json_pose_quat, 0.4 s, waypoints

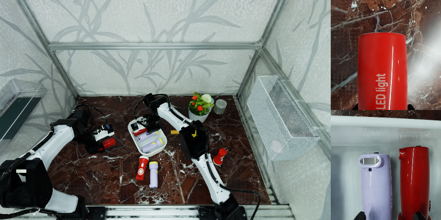R 411 47 67, -2 40 -92, 87 46 18, 45. L 281 260 115, 14 -25 -96, -82 -57 3, 40. Camera -119 -62 880, 64 0 -77, 0 -100 -1
{"right": {"position": [0.411, 0.047, 0.067], "rotation": [0.113, -0.491, -0.847, -0.171], "gripper": 0.045}, "left": {"position": [0.281, 0.260, 0.115], "rotation": [0.080, 0.878, -0.455, 0.121], "gripper": 0.040}}

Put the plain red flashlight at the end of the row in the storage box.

{"right": {"position": [0.367, 0.057, 0.137], "rotation": [0.092, -0.508, -0.847, -0.129], "gripper": 0.044}, "left": {"position": [0.291, 0.273, 0.126], "rotation": [0.098, 0.843, -0.506, 0.155], "gripper": 0.000}}
